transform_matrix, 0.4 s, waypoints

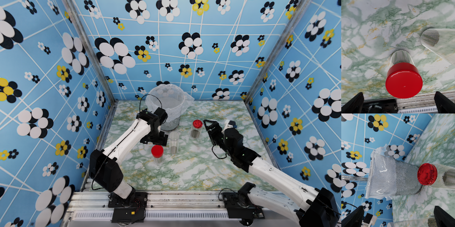R 311 -125 241, 87 39 -30, -13 -40 -91, 92. L 249 163 174, 6 -2 -100, -15 -99 1, 92. Camera -118 77 881, 64 0 -77, 0 -100 0
right matrix: 0.469 -0.129 0.874 0.311 -0.830 -0.402 0.387 -0.125 0.301 -0.907 -0.295 0.241; gripper: 0.092
left matrix: 0.987 -0.150 0.060 0.249 -0.150 -0.989 -0.018 0.163 0.062 0.009 -0.998 0.174; gripper: 0.092

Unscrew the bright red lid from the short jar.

right matrix: 0.448 -0.102 0.888 0.310 -0.852 -0.350 0.390 -0.122 0.271 -0.931 -0.243 0.256
left matrix: 0.989 -0.145 0.012 0.239 -0.145 -0.989 -0.002 0.160 0.012 0.000 -1.000 0.175
